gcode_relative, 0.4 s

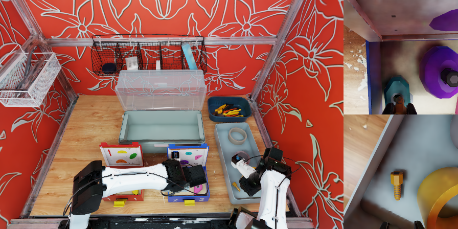R 151 -355 85, 19 10 -98, 53 -85 2, 22. L 165 -63 84, 37 1 -93, 0 -100 -2, 15. Camera -132 -56 877, 64 1 -76, 0 -100 -1

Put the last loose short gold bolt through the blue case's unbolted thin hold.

T1 G91 G1 X4.9 Y-0.7 Z-34.6 A-0.1 B-0.4 C-0.2 S20.4
T2 G91 G1 X-0.1 Y-0.1 Z-0.2 A0.0 B0.0 C0.0 S0.0
